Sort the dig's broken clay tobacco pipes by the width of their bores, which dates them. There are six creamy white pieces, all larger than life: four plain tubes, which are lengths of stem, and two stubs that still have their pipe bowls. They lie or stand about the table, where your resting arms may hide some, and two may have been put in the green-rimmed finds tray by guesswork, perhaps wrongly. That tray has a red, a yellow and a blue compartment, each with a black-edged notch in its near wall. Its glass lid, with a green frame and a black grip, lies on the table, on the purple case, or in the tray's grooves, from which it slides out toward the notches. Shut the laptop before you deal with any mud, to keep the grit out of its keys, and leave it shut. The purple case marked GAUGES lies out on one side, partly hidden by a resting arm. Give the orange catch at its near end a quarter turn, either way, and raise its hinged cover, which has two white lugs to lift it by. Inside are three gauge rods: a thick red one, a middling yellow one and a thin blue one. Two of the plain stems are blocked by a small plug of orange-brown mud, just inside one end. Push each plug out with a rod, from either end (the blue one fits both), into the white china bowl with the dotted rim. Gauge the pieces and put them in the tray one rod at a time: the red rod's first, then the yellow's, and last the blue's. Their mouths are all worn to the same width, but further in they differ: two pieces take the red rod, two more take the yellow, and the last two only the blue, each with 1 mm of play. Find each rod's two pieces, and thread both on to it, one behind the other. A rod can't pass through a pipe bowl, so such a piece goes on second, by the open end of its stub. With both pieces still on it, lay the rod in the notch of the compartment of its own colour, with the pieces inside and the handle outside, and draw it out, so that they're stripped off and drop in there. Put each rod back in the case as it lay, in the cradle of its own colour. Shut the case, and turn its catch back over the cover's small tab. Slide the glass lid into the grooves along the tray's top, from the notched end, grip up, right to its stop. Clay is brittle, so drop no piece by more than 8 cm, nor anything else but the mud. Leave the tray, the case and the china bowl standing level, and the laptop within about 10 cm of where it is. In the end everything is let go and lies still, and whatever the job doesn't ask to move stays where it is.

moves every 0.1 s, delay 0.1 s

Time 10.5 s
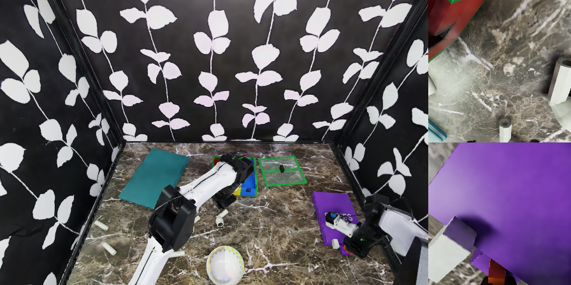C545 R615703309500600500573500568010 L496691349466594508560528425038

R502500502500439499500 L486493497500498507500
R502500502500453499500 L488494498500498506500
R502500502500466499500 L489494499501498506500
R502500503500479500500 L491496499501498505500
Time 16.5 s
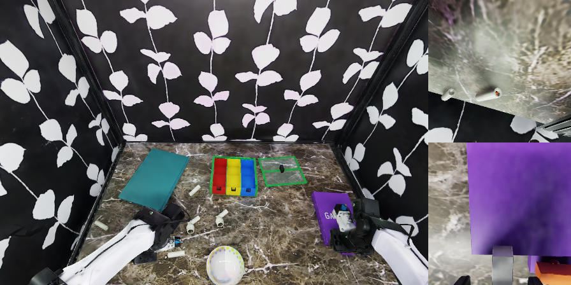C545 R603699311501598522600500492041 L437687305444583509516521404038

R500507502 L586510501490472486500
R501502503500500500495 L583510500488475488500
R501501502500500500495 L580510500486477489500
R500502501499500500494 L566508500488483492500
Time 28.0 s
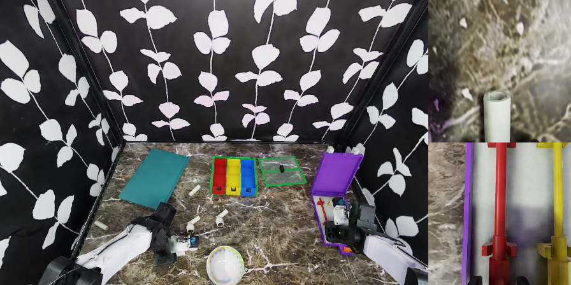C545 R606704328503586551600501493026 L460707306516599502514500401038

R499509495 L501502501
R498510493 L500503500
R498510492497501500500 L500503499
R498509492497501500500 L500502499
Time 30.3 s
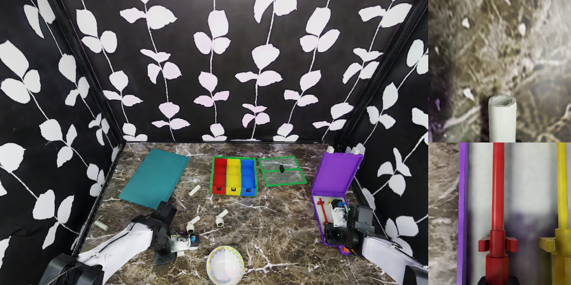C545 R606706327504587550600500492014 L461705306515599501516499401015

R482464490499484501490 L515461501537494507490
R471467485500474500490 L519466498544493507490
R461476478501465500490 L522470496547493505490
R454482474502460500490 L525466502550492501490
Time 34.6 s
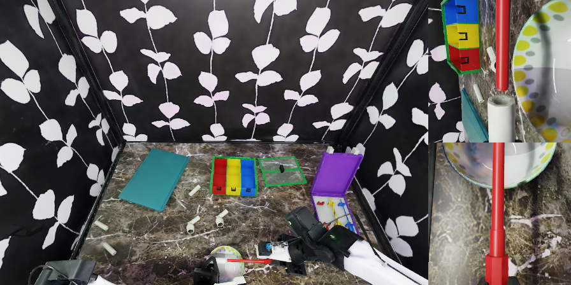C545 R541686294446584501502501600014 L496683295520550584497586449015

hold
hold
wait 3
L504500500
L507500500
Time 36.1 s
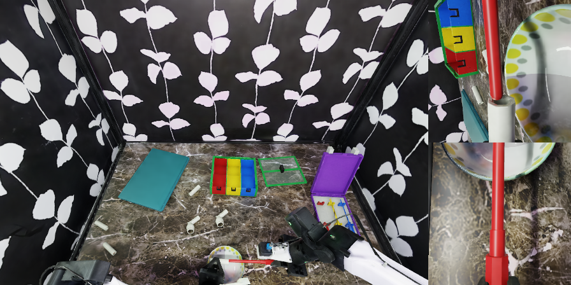C545 R542687294448586501503501600014 L499685295517551584492586449016

R496497500500499503490 L510494499500500494490
R496497500500499503490 L510494499500500494490
R496497500500499503490 L509494499500500494490
R495498499500499503490 L508495499500500494490
R495498499500498503490 L508495499500500495490
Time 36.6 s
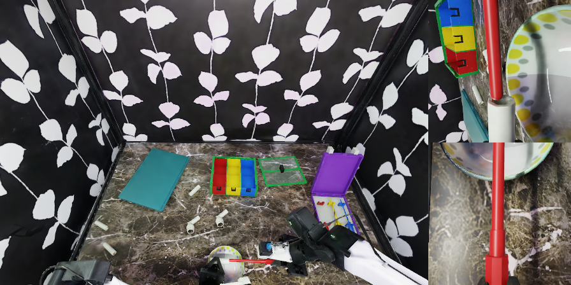C545 R543687294448585501504501600014 L499685296516551584493586449016

R496498499500499503490 L508495499500500495490
R496498499500499503490 L508495499500500495490
R496498499500499503490 L508495499500500495490
R495498499500498503490 L507496499500500495490
R495498499500498503490 L507496499500500495490
R495499499500498503490 L507496499500500495490
R495499499500498503490 L507496499500500495490
R495498499500498503490 L507496499500500495490
R495499500500498503490 L507496499500500495490
R495498499500498503490 L507496499500500495490
R495498499500498503490 L507496499500500495490
R495498499 L507496499500500495490
R495499499 L501496499500500495490
R495498499 L495496499500500495490
R495499499 L488496499500500495490
R495499499 L483497499500500496490
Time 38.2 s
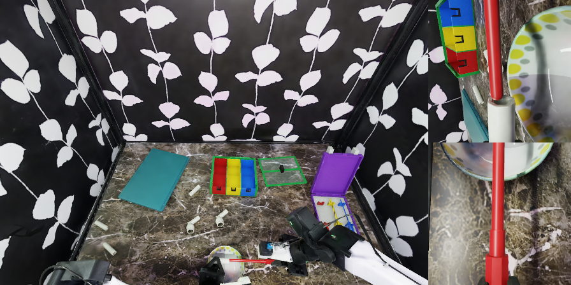C545 R542687295447585501504501600014 L499684296517551584494586449016

R497500499 L479499499500500497490
R504505501500501496490 L470507500501500503490
R508507501500502494490 L471511500501500506490
R510508501500503494490 L473512501501499507490
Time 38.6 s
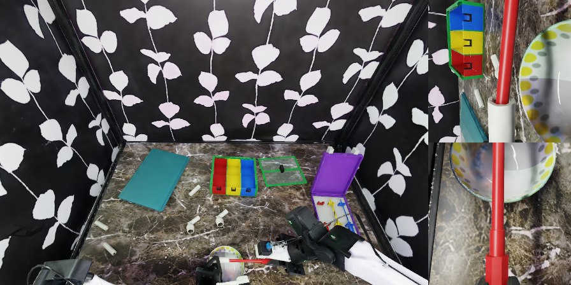C545 R539685294441581500500500600014 L499680295523550583502586448016

R511508501499503493490 L475513503501498508490
R511508500499503493490 L475513503501498508490
R510508500499503494490 L475513503501498508490
R510507500500502494490 L475512503501498508490
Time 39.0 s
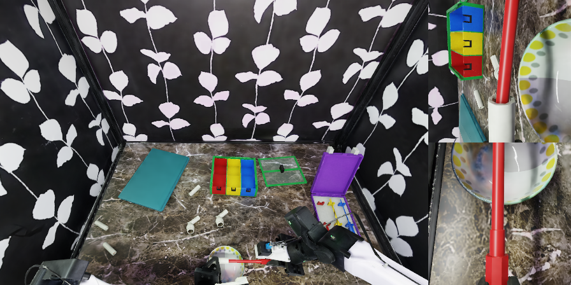C545 R538685294441581499499500600014 L498680294525550583503585448015

R509506500500502495490 L475512503501498509490
R509506500500502495490 L476511503501498510490
R509506500500502495490 L476511503502498510490
R508506500499502495490 L477510503502498510490
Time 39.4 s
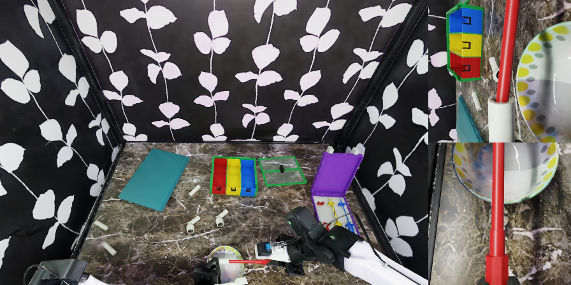C545 R538685294441581499499500600014 L499680294526550583504585447015

R508506500499502495490 L477510504502498510490
R508506501500502495490 L477510504502498510490
R508506501500503495490 L477510504502498510490
R508505501500503495490 L477509504502497511490
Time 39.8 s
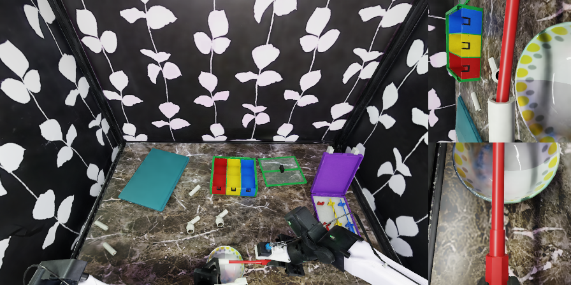C545 R538685294441581499499501600014 L499681294527550582504585447015

R508505501500503495490 L477509504502497511490
R508505501500503495490 L477509504502497511490
R508505501500503495490 L477509504502497511490
R508505501500503495490 L477509504502497511490
R508505501499503495490 L477509504502497511490
R508505501499503495490 L500500500500500500490
R508505501500503496490
R508505501500503496490
R507505502500502496490 L497500501
R507505502500502496490 L497500501
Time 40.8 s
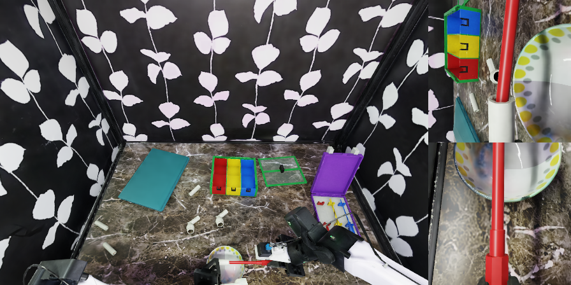C545 R539685293442581499499501600014 L499681294527551582505584446015

R506505502500502496490 L499502503502498505490
R506504503501502497490 L502504505503497508490
R505504503501502497490 L505506506504497511490
R503503502 L506506507504497512490
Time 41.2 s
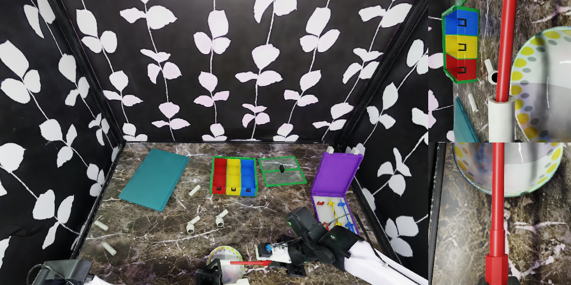C545 R540686293444583499500501600014 L500683294525551582503584446015

L503502506504498509490
R495498500 L501499504503499506490
R493497499499499504490 L499497503503500504490
R493497499499499504490 L499497502503500504490
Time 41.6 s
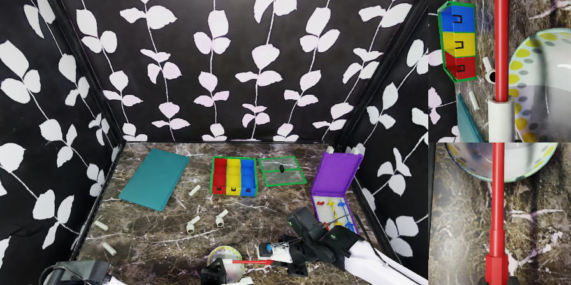C545 R542687294448585501501500600014 L501684295520552583499585448015

R493497498499499504490 L499497502503500504490
R494498498499499504490 L499497502502500504490
R495498498499499503490 L500498501502500504490
R496498499 L501499501501500503490
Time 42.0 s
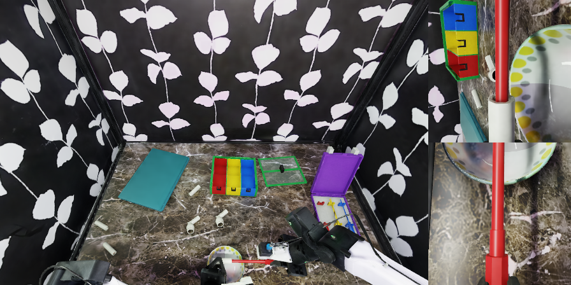C545 R542687294447585501502500600014 L501684295519550584498586449015

R497498498
R497498498
R497498498
R498499499
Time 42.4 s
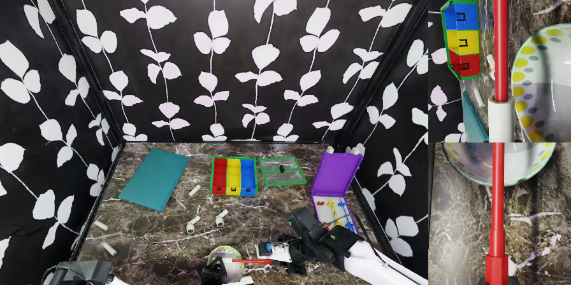C545 R541687294446584501502500600014 L501683295518550585496586450015

R499499499
hold
R499499498
R499499498
hold
L505501500500500500507
L511501500
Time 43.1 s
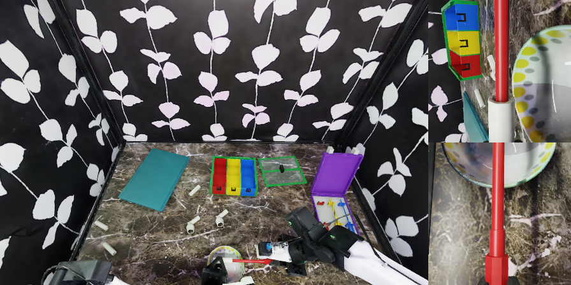C545 R541687294446584501502500600014 L501683295518550585496586450016

L517501500
L520501500
L520501500
L520502501
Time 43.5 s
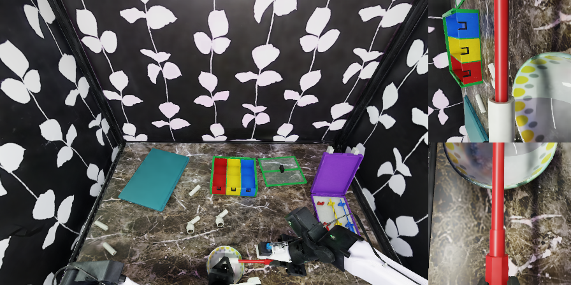C545 R541687294446584501502501600014 L506683295518550585495587450016

R498499500 L523500500
R496498500 L528498499499501497500
R494497499500498503490 L532496498499502496500
R493496498500498504490 L537495497499503494500
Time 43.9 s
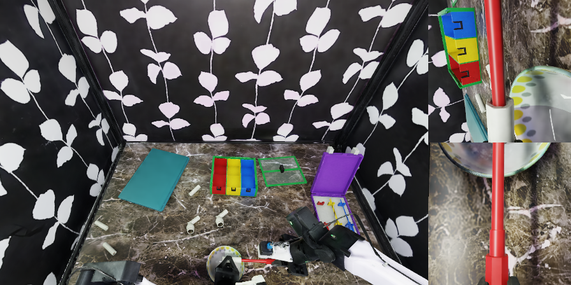C545 R543688295449586502505501600014 L509686297513550586492587450016

R491495498501497505490 L534492496499503492500
R488493499501496506490 L531490495499503491500
R486492499502495507490 L529488494499504489500
R485492499502495507490 L528488494499504489500
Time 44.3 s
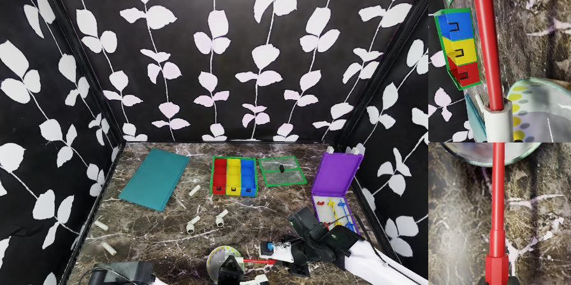C545 R545689295451587502507502600014 L511687297510550586489586451016

R485491499502495507490 L528488494499504488500
R485491499502495507490 L528488494499504488500
R485492499502495507490 L528488494499504488500
R485491499502495507490 L528488494499504488500
R485491499502495507490 L528488494499504488500
R485491499502495507490 L528488494499504488500
R485491499502495507490 L528488494499504488500
R485491499502495507490 L528488494499504488500
R485491499502495507490 L528488494499504488500
R485491499502495507490 L500500500500500500500
R485491499502495507490
R485491499502495507490
R486492499501495507490 L502500499
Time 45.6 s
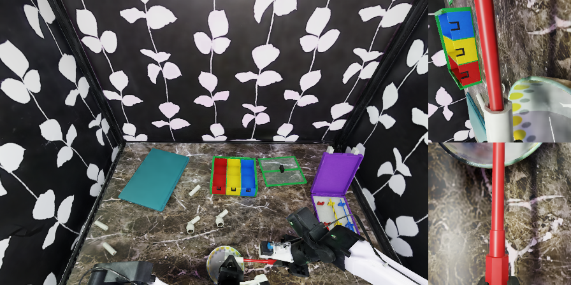C545 R545688295451587502507501600014 L510687298509550586489587451016

R488492498501495507490 L504501498
R489492498501495506490 L501499496498502497500
R489493498501495506490 L499497494497502495500
R489493498501496506490 L495495493497502494500
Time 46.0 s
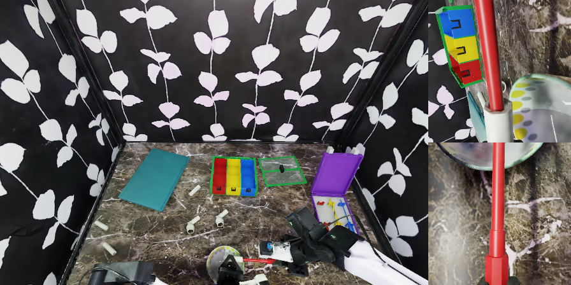C545 R544688295451587503506500600014 L510686298509549586489587452016

R491494498500496506490 L493494492496502493500
R495496497499497504490 L491495491496503493500
R498497498 L490496491496503493500
R500499498 L492499493496502495500
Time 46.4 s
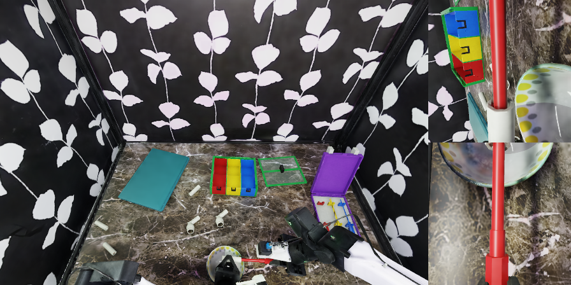C545 R541687295445584502503500600014 L508683296513549586492587451016

R503500500 L495503495497501497500
R504501501 L496505497497500498500
R504501501 L496505497497500498500
R504501501 L496505497497500498500
R504501501 L496505497497500498500
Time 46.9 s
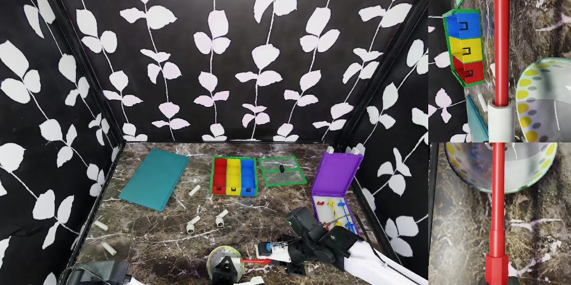C545 R540686294444583501501500600014 L508682295516550585494587450016

R504501501 L496505498
R503501501 L495504499
R503501502 L495504499
R502501502 L495503500
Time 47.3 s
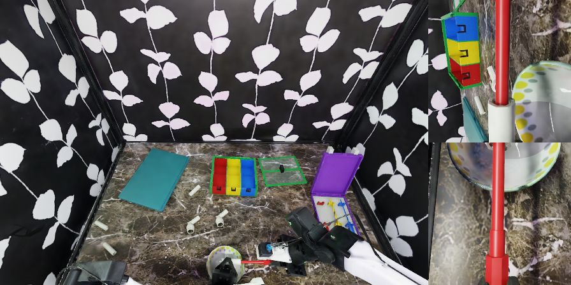C545 R541686294444583500500500600014 L508683294518551584496586449016

R502501502500503498490 L495503500
R501501502 L495503501
R502500503500503499490 L495503501
R502500503 L496502501
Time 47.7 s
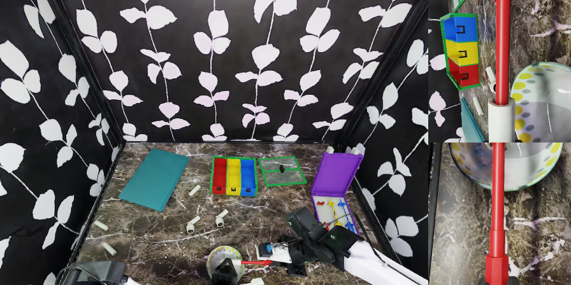C545 R541686294445583499500501600014 L508683294519552584497585448016

R501500503 L497502501
R501500502 L497502501
R501500503 L497502501
R501500503 L497501501
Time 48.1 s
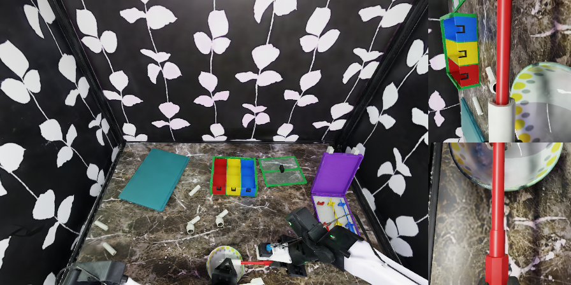C545 R541686293445583499501502600014 L508683294519552584497585448016

R501500503 L497501501
R501500503 L497501500
R501500503 L498501500
R500500503
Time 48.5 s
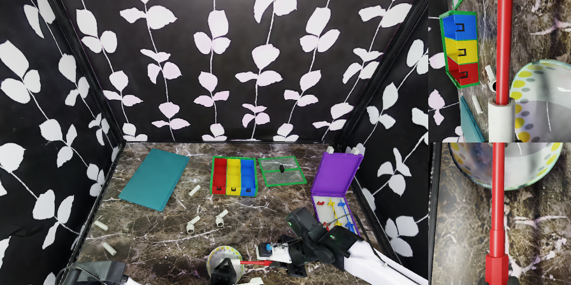C545 R541687293445584499501502600014 L507683294517552584497585448016

R499499502 L503499500
R499499502 L504499499
R499499502 L504499499
R499499502 L504499499500501500514
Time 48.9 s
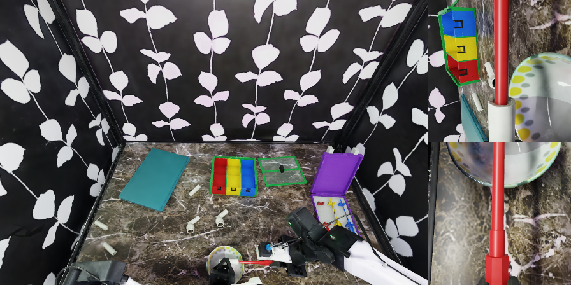C545 R541687294446584500502502600014 L506683295516552584496585448016

R499499502 L504499499500501500509
L504499499501501499505
L504498500
L504498500
